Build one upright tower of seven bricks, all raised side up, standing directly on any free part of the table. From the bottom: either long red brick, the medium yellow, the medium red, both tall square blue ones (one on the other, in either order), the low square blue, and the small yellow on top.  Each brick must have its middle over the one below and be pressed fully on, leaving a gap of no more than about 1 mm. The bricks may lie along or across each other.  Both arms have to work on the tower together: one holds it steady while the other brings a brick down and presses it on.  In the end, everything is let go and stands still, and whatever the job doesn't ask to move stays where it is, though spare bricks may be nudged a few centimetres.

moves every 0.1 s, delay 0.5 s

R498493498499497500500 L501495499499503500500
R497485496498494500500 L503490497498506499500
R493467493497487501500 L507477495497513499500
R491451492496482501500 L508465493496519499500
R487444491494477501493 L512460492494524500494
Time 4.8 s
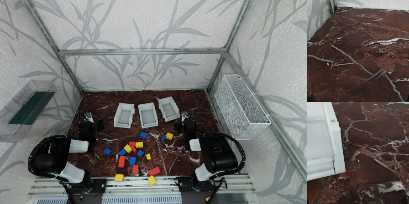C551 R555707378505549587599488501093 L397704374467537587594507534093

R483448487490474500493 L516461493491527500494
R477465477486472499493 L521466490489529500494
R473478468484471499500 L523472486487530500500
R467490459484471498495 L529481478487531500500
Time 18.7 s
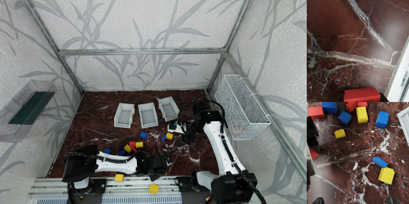C551 R532670327444583504505498600064 L511721297537591515541499409032

L485477508500501502490
L479467516
L482463518501502498490
R495503502501500501500 L482463521501504496490
R490506503501499502500 L480469522501505495490
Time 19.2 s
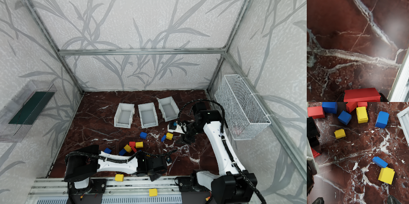C551 R532670327444583504505498600064 L511721297536592515541499409032

R485508504502499504500 L475472525501506496490
R487504504502499504500 L484477518501505496490
R479507507503499506500 L486479518501506495490
R471509510504498509500 L484482520501507495490
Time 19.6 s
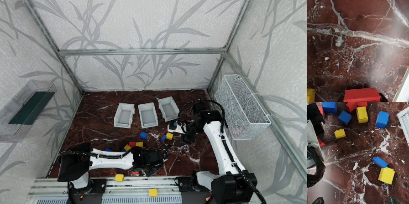C551 R532670327444583504505498600064 L503716302532594515541501409031

R462514510503497511500 L477483525501507495490
R471508511503499510500 L485482520502506494490
R469507515505499511493 L487483519502508493490
R465510517505498512493 L485485521502509493490
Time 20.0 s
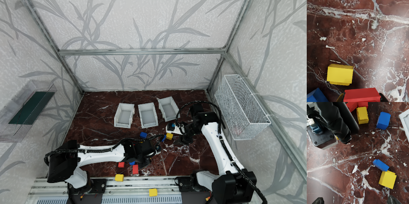C551 R530673328443582504504498600064 L494712310531594514539501408031

R458515516504496513500 L479486526502508494490
R455516517504496515495 L477486530503508494490
R454514520506497516500 L479485528503510494490
R459509519506497515500 L483486523503510494490
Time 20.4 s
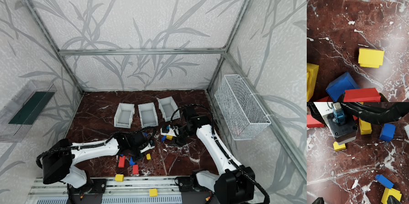C551 R522679328438578503501497600062 L485711317531594513537501407031

R457507520507497515500 L483486523503510494490
R456508521507497516500 L483486524504510494490
R464504516506497513500 L490485519504509494490
R466503515506497513494 L491487520504509494490
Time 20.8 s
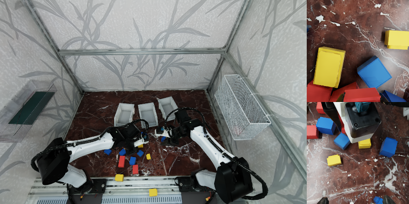C551 R512686330431572501497496600054 L475710326531594511534500406031

R464501516507497513494 L492488522504509494490
R462505513506496513495 L491491525504509494490
R463507512505495513500 L491494528504508494490
R466504513505496513500 L495495524504508494490
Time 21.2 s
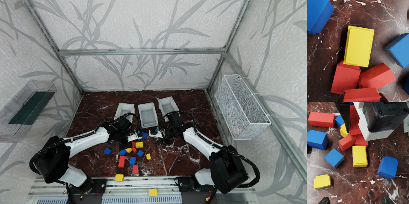C551 R501693333424565500494493600053 L465711333532594509529499404031

R468501513505496513500 L497496523504508494490
R471499510505496512500 L499495522505508494490
R473498508505496511500 L500495522505507494490
R475497507505497510500 L501495520505506494490
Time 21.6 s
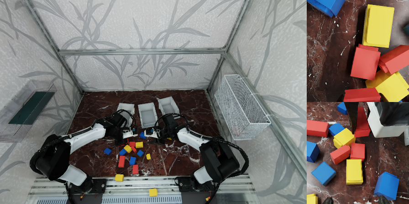C551 R492698336419559499492490599046 L458712338533594507524499403031

R476497507505497510500 L502494521505506494490
R479498505503497508500 L504495521506505494490
R482499504502497507500 L505495521506505494490
R488498501500498505500 L505496519506505494490
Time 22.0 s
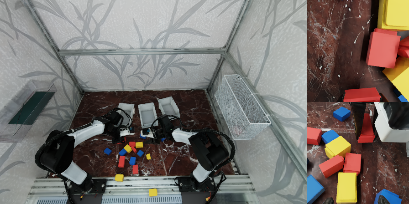C551 R485703339415553498490488599046 L453715342533594504519497402031

R491498499499498503500 L506497519506505494490
R494499497497498501500 L507498518506504494490
R496502495496498500500 L509499516505503494490
R497504493494498499500 L510500515505502494490
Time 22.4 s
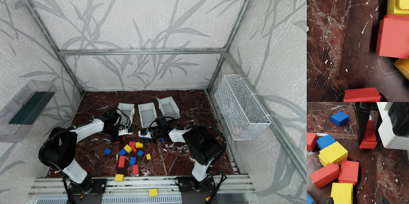C551 R480705339413549497489487598046 L450717344534594502515497401031

R497505493494498498500 L510501513505501494490
R497504494494499499500 L509499511504501495490
R497504494495499499500 L508500509504501495490
R497504494495499499500 L507501508503500496490
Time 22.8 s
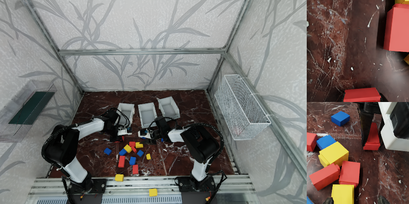C551 R480707339413549495488488599046 L449720346534594502512498401031

R497505494495498499500 L506502507502500496490
R497505494495498499500 L505502506502500497490
R497504494495498499500 L505501506502500497490
R496501496497498500500 L505501506502500498490
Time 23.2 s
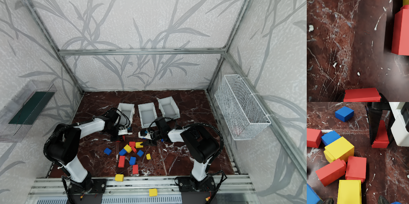C551 R481708337414551493488494599046 L449722348536593503511499401031

R495499497 L505501506502500498490
R494498499 L505501506502500498490
R494497499 L504501505
R493497499 L503501504
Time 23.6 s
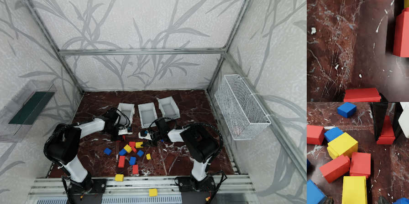C551 R482710336416553491488498599046 L450722348537593504511500401031

R493497499 L502501503
R494497500 L502501503
R495496502 L501501502
R496495503
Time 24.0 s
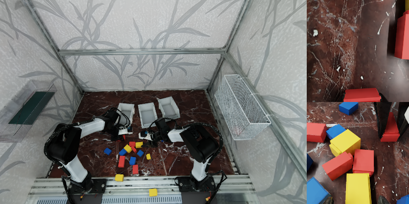C551 R482711335416554490488500599046 L450722349538592504511500401031

R497496503
R499498501
hold
hold
